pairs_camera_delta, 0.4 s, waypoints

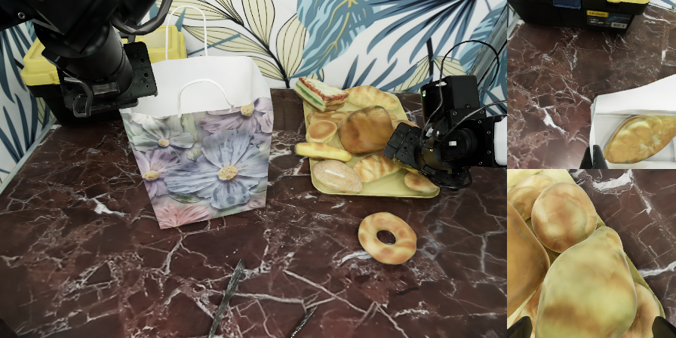R 327 -19 607, 24 6 97, 83 50 -24, 90. L -187 -102 436, -20 9 98, 95 -24 22, 2. Camera 511, 1 -67 -74

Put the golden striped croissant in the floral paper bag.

R: position x=+10 y=-1 z=+35 rotation rx=-3.4 ry=+1.3 rz=+1.2 grip=+1 | L: position x=+0 y=+0 z=+0 grip=-2
